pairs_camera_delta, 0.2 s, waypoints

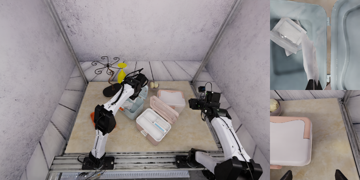R 415 80 797, 3 -15 99, 100 4 -3, 61. L -13 36 875, -9 25 96, 61 -75 25, 1. Camera 900, 1 -65 -76

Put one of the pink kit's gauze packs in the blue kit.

R: position x=+0 y=+0 z=+0 rotation rx=-0.3 ry=+0.1 rz=+0.0 grip=+1 | L: position x=+10 y=+9 z=+24 rotation rx=+1.3 ry=+0.7 rz=-1.1 grip=-1
